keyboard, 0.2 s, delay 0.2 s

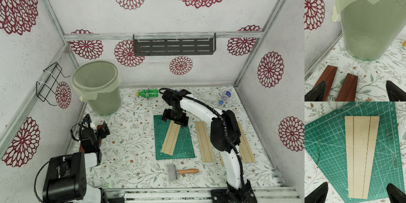R 113 789 490, -3 100 4, 95 4 -32, 94. L -332 763 466, -23 32 92, 96 -9 27, 94. Camera 878, -1 77 64, 100 2 0

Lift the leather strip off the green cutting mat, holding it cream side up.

-
